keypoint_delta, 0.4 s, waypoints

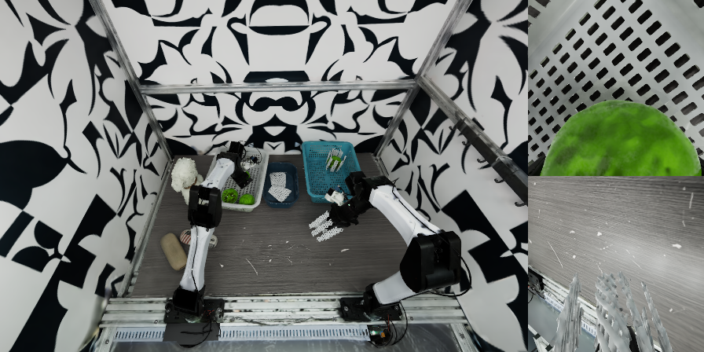R 234 753 375, -53 84 -11, 83 54 10, 11. L -121 871 693, 8 93 35, 65 22 -72, 91. Camera 907, 0 78 63, 100 0 0

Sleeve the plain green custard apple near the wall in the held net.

R500487499488492502494499505 L500497499503501499497499505
